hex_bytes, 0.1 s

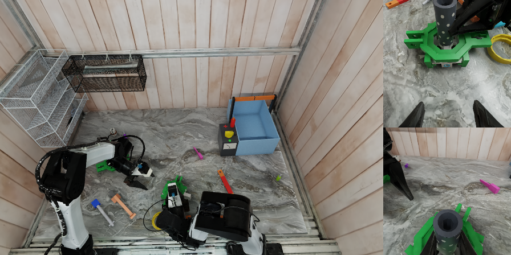R -99 841 346, -19 24 95, 98 1 19, 28. L -213 857 394, 72 64 -27, -36 0 -93, 61. Camera 903, -2 78 63, 100 3 0

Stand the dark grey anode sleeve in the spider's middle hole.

8068037FE800800800FFF8008008008008008005A5
